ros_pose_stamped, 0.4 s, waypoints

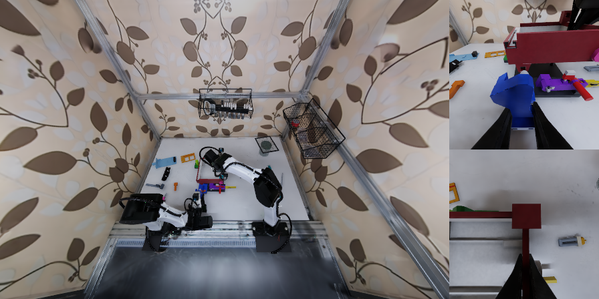R 338 -30 138, 51 -5 -86, -3 -100 4, 8. L 170 107 65, 96 -3 -26, -3 -100 0, 30. Camera -140 -64 896, 64 2 -77, 1 -100 -2
right_pose: {position: {x: 0.3380, y: -0.0300, z: 0.1376}, orientation: {x: 0.963, y: -0.011, z: 0.267, w: 0.021}}
right_gripper: {position: 0.0080}
left_pose: {position: {x: 0.1705, y: 0.1074, z: 0.0647}, orientation: {x: 0.795, y: -0.010, z: 0.607, w: 0.010}}
left_gripper: {position: 0.0305}

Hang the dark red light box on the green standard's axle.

right_pose: {position: {x: 0.3540, y: -0.0362, z: 0.1452}, orientation: {x: 0.958, y: -0.035, z: 0.284, w: 0.018}}
right_gripper: {position: 0.0000}
left_pose: {position: {x: 0.1705, y: 0.1075, z: 0.0646}, orientation: {x: 0.795, y: -0.011, z: 0.606, w: 0.009}}
left_gripper: {position: 0.0000}
